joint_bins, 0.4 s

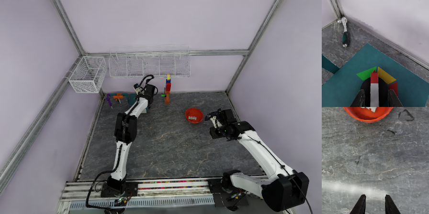R joints 10 66 56 -56 0 0, 262 -259 145, 40 7 -91, 18 -98 0, 23. L joints -19 135 117 -33 -41 -43, 591 223 125, 65 48 -58, 61 -79 3, 30. Camera -106 77 873, 63 -2 -78, -3 -100 0

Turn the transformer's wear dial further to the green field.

128 128 128 128 128 128 62 128 128 128 128 128 128 79
